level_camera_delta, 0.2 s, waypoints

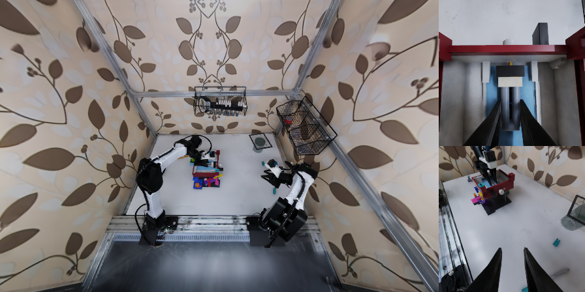R 243 682 351, -66 56 50, 61 1 79, 34. L -104 770 480, 51 86 -3, -4 -1 -100, 28. Camera 896, -2 77 64, 100 2 0

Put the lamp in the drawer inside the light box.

R502502507503498491501 L508496500501501497526
